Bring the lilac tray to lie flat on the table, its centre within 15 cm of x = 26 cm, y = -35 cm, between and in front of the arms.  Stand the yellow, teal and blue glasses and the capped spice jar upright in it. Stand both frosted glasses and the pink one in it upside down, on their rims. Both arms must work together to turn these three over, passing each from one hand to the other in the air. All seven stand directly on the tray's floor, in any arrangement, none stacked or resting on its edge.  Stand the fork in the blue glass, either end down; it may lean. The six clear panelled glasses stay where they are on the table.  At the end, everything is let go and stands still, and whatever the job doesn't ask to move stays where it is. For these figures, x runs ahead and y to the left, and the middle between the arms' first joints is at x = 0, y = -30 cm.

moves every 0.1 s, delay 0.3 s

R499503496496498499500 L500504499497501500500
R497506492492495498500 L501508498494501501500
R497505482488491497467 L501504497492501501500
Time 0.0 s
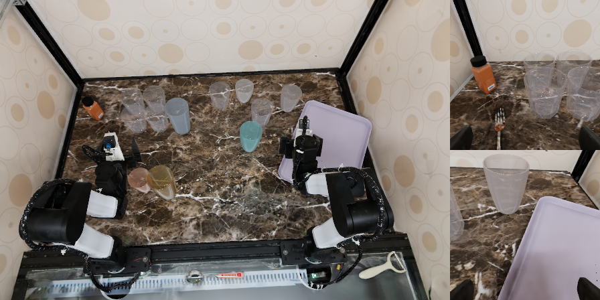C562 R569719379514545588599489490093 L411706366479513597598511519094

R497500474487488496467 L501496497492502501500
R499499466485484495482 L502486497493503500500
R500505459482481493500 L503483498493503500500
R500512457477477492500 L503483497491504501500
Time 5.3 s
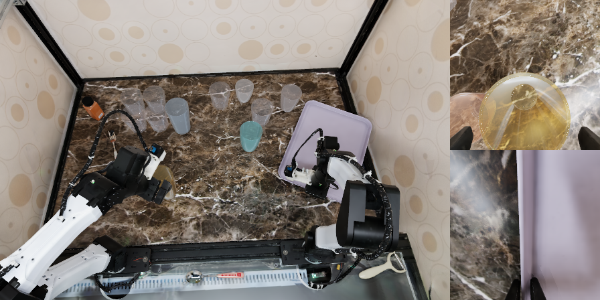C562 R577737333500600500541500591009 L449702330524587544587501451094

R499486493498500501494 L505513509
R500472499500500500494 L504510508
R500474500 L503505507
R500481501 L503502506
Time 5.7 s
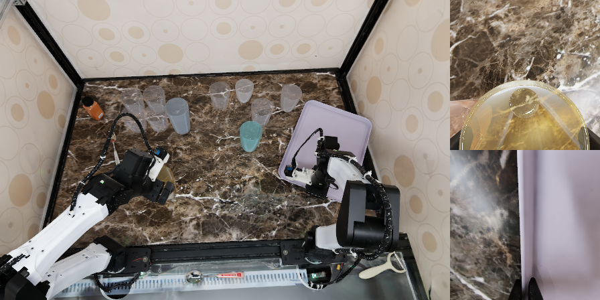C562 R577737333500600500541500591007 L450709331523587544587501451094

R499493497 L502501505
R499496495 L502502504
R499497495 L501502504
R499497495 L501502504
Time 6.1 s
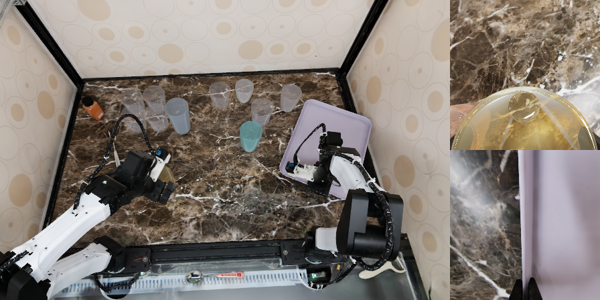C562 R577731335500600502541498591006 L450711332524586545587501451094

R499497495 L501502503500501500460
R499498495 L500501502500501500460
R499499496 L500501501500501500460
R499500496 L501500500500501500460
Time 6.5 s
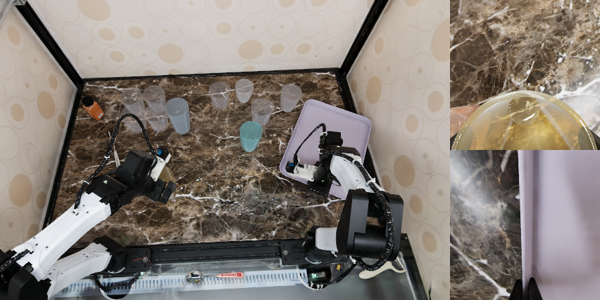C562 R577730335500600502541498591006 L451711333524586545587501451087

R500500497 L501500500500501500460
R500501497499501500495 L499502498498501501490
R500501497499503500495 L498503496497500502490
R495501496499505500495 L497497494496500502490
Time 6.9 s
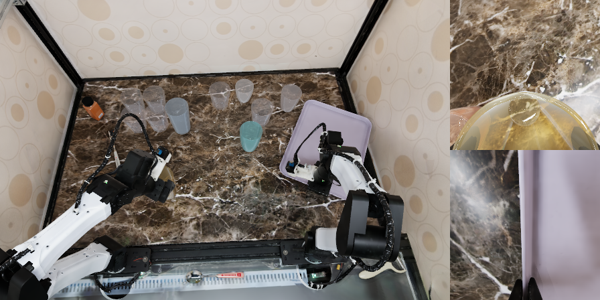C562 R577730334500600501541499591006 L451711333524586545587501451081

R490501494499508500495 L495490492496500503490
R483501492499512501495 L493477491495498503490
R477502491499515501495 L492464491495496503490
R470504489499518501495 L491448489498492502490
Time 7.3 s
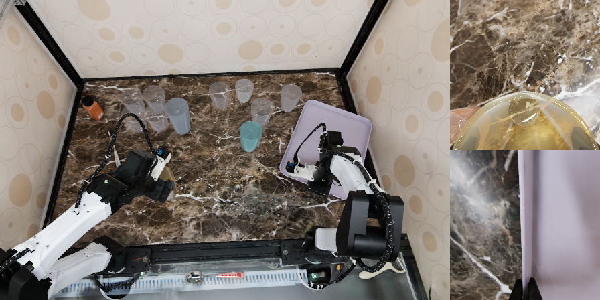C562 R577729334500600501542499591006 L451711333524586545587502450081

R465505488499520501495 L488440485499489501490
R461505488499523501495 L483438475500486501490
R459505488499525502496 L480436468501485500490
R457505490499527502496 L478444470501485500490
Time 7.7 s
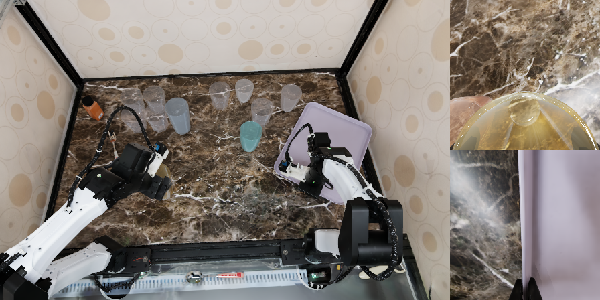C562 R569728332500600501550499587006 L449701331521588542588502452081

R456505491499529502496 L476452476501484500490
R454505493499532502496 L472465487500484500490
R453505496499533503496 L471471495501484500490
R452504501500535503496 L468480506503484499490
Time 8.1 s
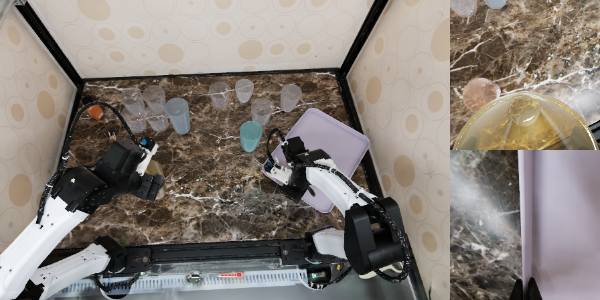C562 R556728328501600501563498578006 L448683324519586547592501461081

R452503504501536503496 L465485515505483499490
R452502507501536504496 L461497525504483499490
R451501509502536504496 L461506532504485500490
R450501511502535505496 L462513533502489500490
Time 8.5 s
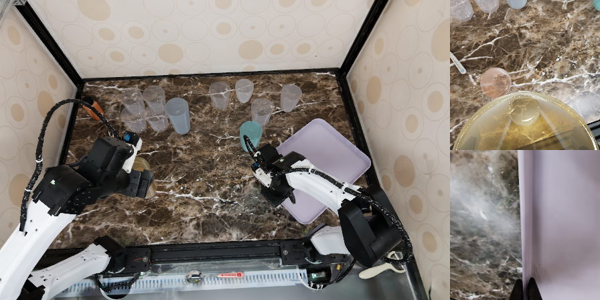C562 R543729325503600500579498562006 L440676324512586549597501475081

R448501512502534505496 L466516532501492500490
R444501513503532505496 L472508526501495499490
R439500513503530506496 L477502519503497499490
R432500512503525506496 L486492513504500499490
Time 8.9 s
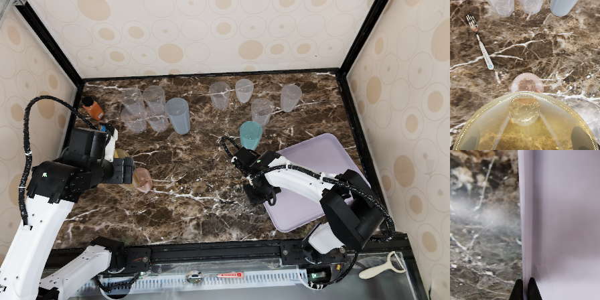C562 R530730324506600499592495538006 L425681332500587549600502496081

R428500511503521506496 L492487509504500499490
R425501510503515506496 L499487506504501499490
R425502508503511507496 L501486505504501499490
R426502508503507507496 L501484504505501499490
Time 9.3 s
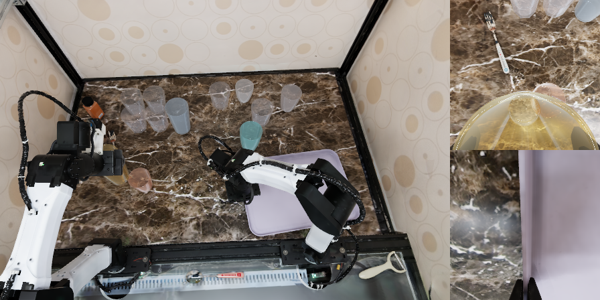C562 R515729325508600497598492516005 L417684337496588548600503502081

R427501509503505507496 L501484504505500499490
R430501511503504508496 L501485503505500499490
R434502512503503508496 L501485503505500499490
R442502512503502509496 L501488502504500499490
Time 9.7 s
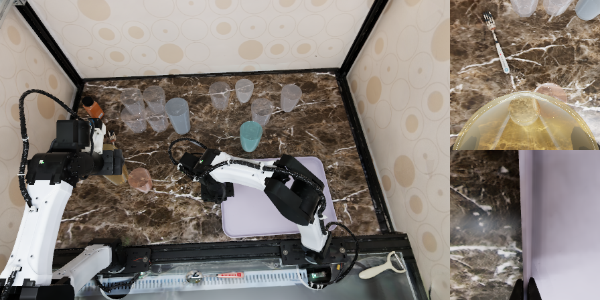C562 R496730324510599497599490508005 L416684337497588547600503501081

R447503512503501509496 L500492501503500499490
R454503510504501509496 L500496499
R458503510504501509496 L500497499
R463504509504500510496
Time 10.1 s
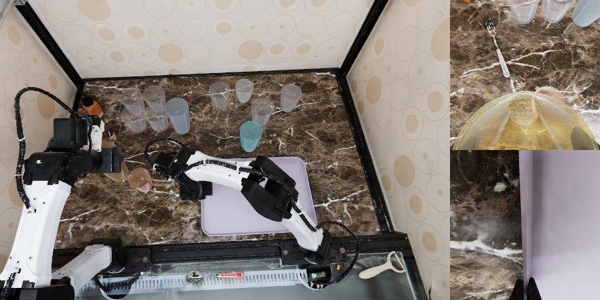C562 R481729326510599497599490507005 L417681338497587550600503501081

R465504510504500510496
R469504510504500510496
R471504509504500510496
R473504508504500510496
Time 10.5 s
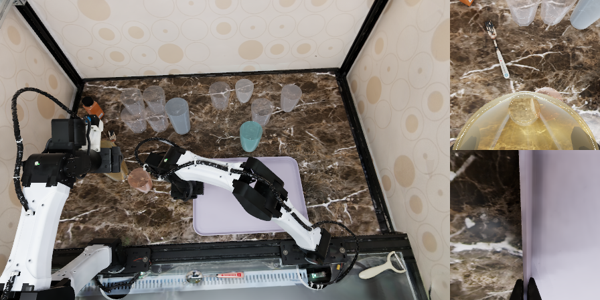C562 R476729326510599497599490507005 L417680338498586551600502501081

R474504508504500510496
R474504508504500510496
R474504508504500510496
R474504508504500510496
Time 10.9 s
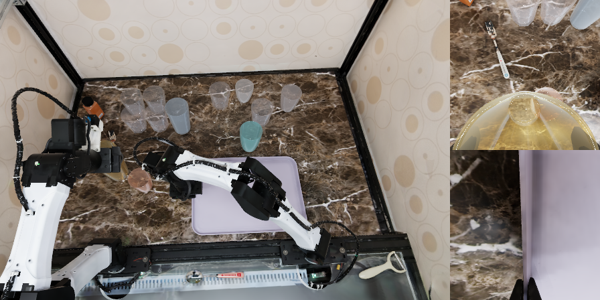C562 R475729326510599497599490506005 L417680338498586551600502501081

R475503509504500510496
R476501509504500511496
R477500510504500511496
R478500509504500510496
R480500509504500509496
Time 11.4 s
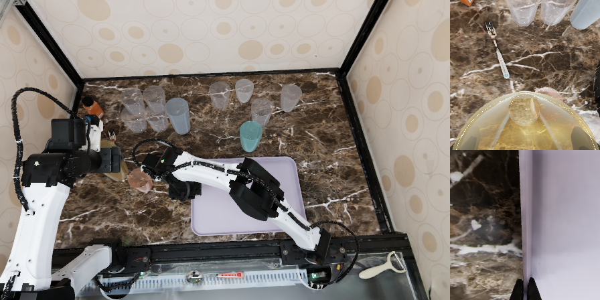C562 R474730326511599497599489507005 L417680338498586551600502501081

R483499508503500508496
R486499506503500507496
R489499505502500505496
R493499503501500503496
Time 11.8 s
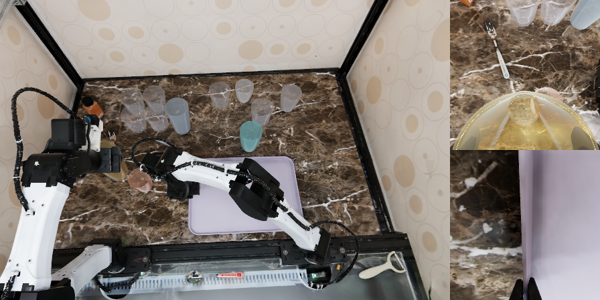C562 R471731327507600499600493506005 L417680338498586551600502501081

R498499502
hold
hold
hold
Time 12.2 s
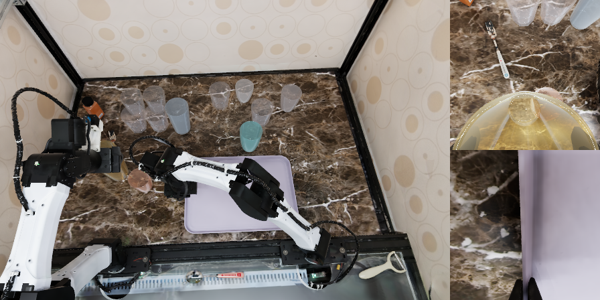C562 R468731328502600500600498506006 L417680338498586551600502501081

R499507501500500500496
R498516502501500501496
R499520501
R503525499500500498495
R506521498499500497495
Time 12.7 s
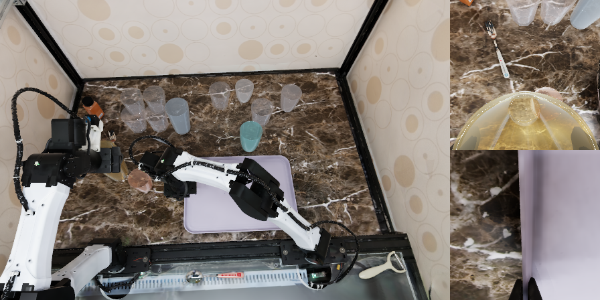C562 R468731328501600500600499506006 L417680338498586551600502501081

R506516498499500497495
R508512497499500497531
R508510497499500496531
R514510495498500494522
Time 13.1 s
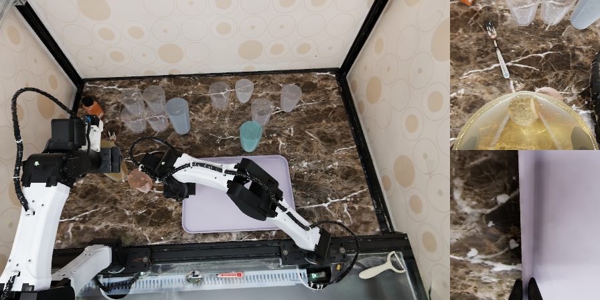C562 R466734329499600501600501506006 L417680338498586551600502501081

R527512491496500488500
R529512491496500487500
R527510491497500488500
R525507492497500488500
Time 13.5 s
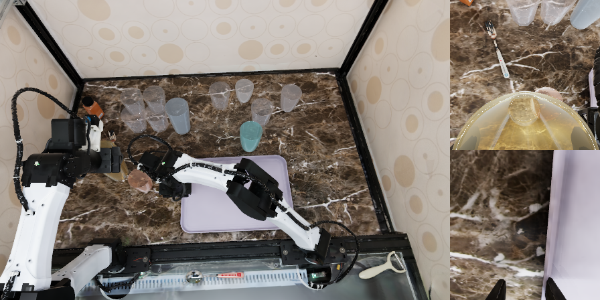C562 R461735330490599503599510506036 L417680338498586551600502501081

R524504493497500489500
R522494493497500490500
R523485492497500489500
R521467494498499491500
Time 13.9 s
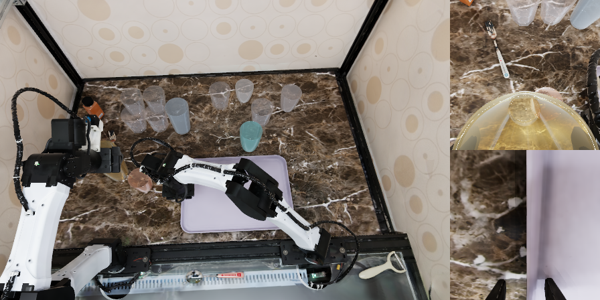C562 R464737329495600501600505506036 L417680338498586551600502501081

R517448496499499493500
R514429501502499496500 L499501499499499500490
R514415504504498498500 L498502498499498500490
R521412511506498500540 L501498499499497500490
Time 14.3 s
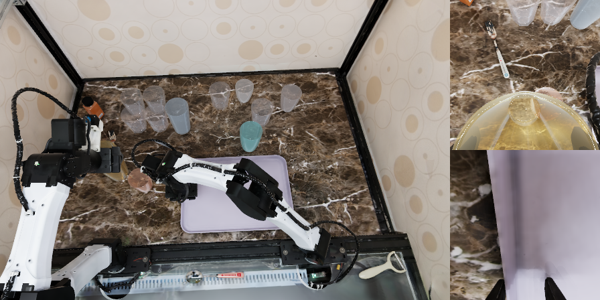C562 R468734327502600498600498506036 L417680338498586551600502501081

R528413516507498501540 L504493500500495499490
R537425522508498500539 L513492502500494499490
R541435530509498501519 L521494503500494500490
R548447537511498501510 L532500503499494500490
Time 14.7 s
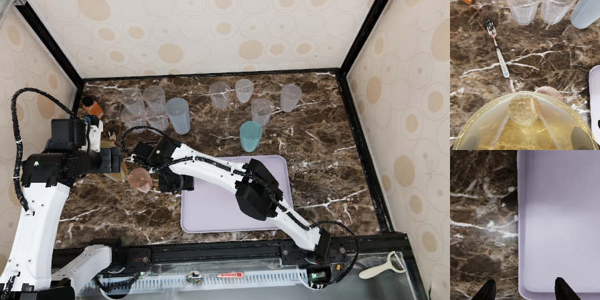C562 R467715330500600502600500508064 L417680338498586551600502502081

R550454541513497502500 L537503502499493500490
R556462546515496502500 L542505503500493500490
R557470550517496502500 L544505504501492500490
R557478553519496503500 L549507505501491501490
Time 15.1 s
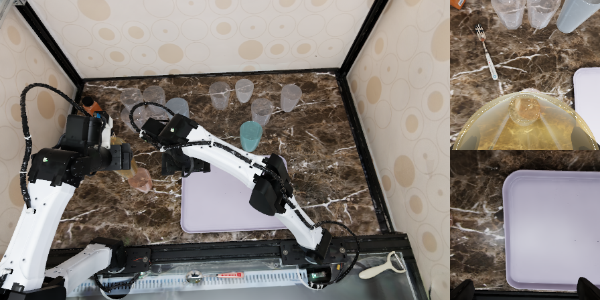C562 R476701340498600509600501508093 L427677339500586552600500501081

R555482555521495503500 L553507507502491500490
R554483556523495503500 L558508507502491500490
R553481558525494504500 L559509508503492500490
R554481560526494504500 L562510509503492500490
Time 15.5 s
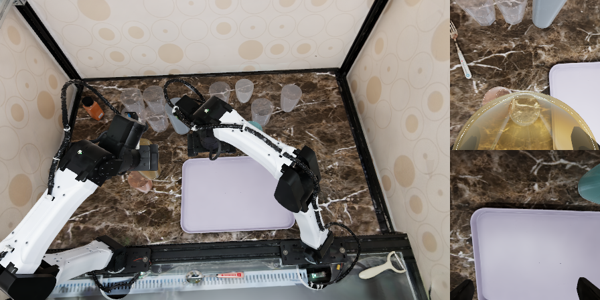C562 R495697355498598519600500509093 L445679339501587549600499498081

R555480561526494504500 L563511509504493501490
R555480562526494503500 L562515509504493501490
R554480561525494503500 L561518508504494501490
R553480560523494503500 L553522508504494501490
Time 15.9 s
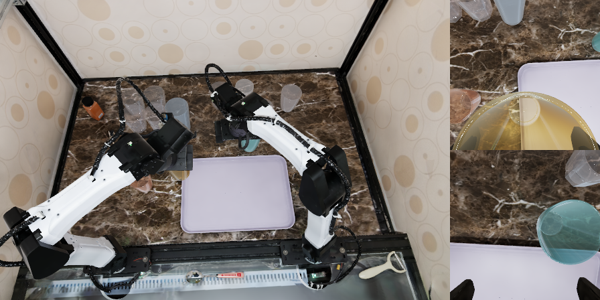C562 R514699371496594533599500511093 L468683340502588548600499498081

R553480559522493503500 L546524508504495501490
R553480559520494503500 L532527507504495502490
R554484559518494502500 L521529506504496503490
R551492558514495502500 L508525504504496504490
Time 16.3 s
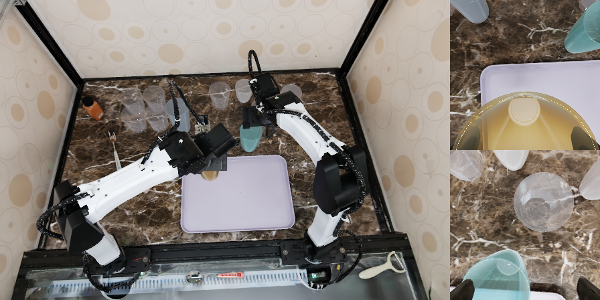C562 R535702388495588548599499511093 L489689342503588548600498498081

R548496558512495501500 L500522504503497504490
R538492553512496501500 L494517503503497505490
R530488548513496501500 L491516502502497506490
R516486536511496502500 L491513501502497506490
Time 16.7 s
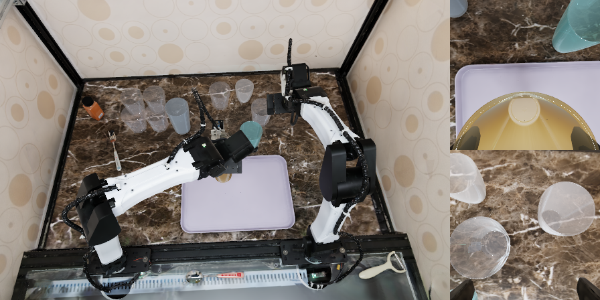C562 R555704404495583556599499511093 L498696343503587549600496500081

R509488528510497502500 L491513501502498506490
R501486520508497502500 L490513501502498507490
R499483516508498501500 L490513501502498507490
R500480514508498501500 L491511500501498506490
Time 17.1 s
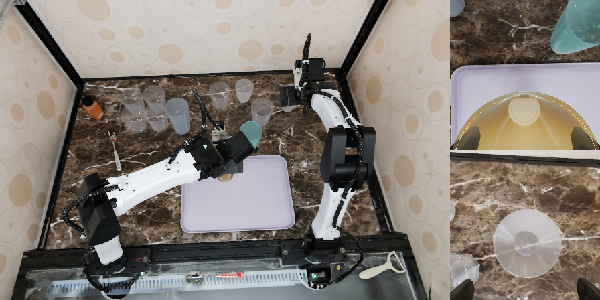C562 R565708415494581559599499511093 L499697344504587549600495500081

R500479513508499501500 L494508500501499504490
R500479513507499501500 L496504500
R500479512507499502500 L498501500
R501482510506499501500
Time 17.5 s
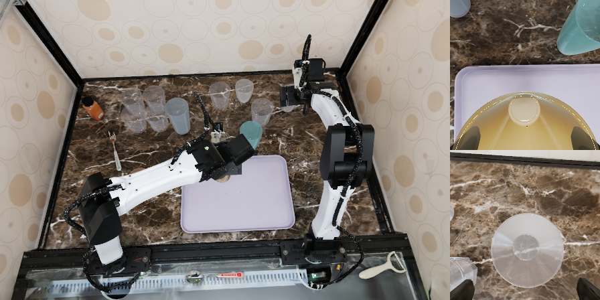C562 R565710417493580559599499513093 L497699344500586550600499502081

R501489506504500501500
R501495502
R500496501
R500496500
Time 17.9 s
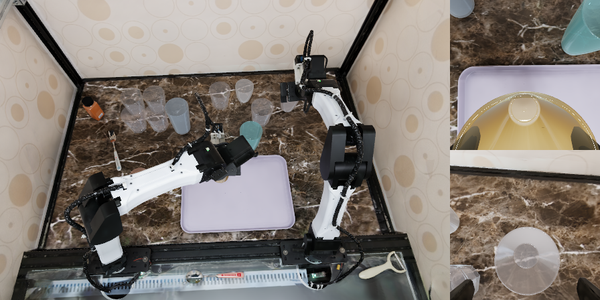C562 R565706420491577563599500514093 L496700344498586551600501502081

R500497500
R500497500
R500497500
R500497500
R500497500
R500497500
R500498500
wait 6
R500501504502500500500 L502503502501500499490
R500503507 L504506504502500497490
R500514510 L501515503503500498490
R500525511 L497523503503500499490
R500538512 L495522502
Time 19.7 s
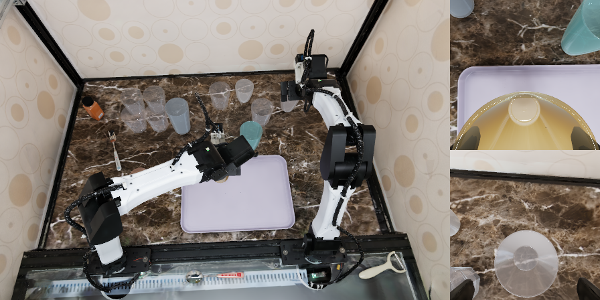C562 R565705421491576564599500514093 L497700344498586551600501502081

R499550511497500500500 L495516504503500498490
R499552507495500500500 L498507505504500497490
R498549504495500500500 L498503505504500498490
R498542501495500500500 L498502503
